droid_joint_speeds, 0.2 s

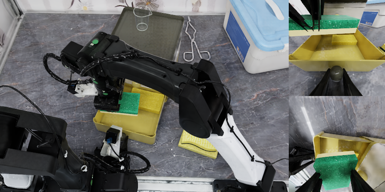R joints 61 132 127 -82 7 -22, 231 87 118, 10 -4 -99, 99 -10 11, 57. L joints -91 106 19 26 -69 -58, 148 66 32, 92 -23 -32, -24 -97 -2, 29. Camera -146 -26 773, 52 3 -85, 4 -100 -1

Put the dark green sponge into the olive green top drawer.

[-0.03, -0.31, -0.41, 0.12, 0.04, 0.02, 0.44, 0.00, 0.00, 0.00, 0.00, 0.00, 0.00, 0.71]
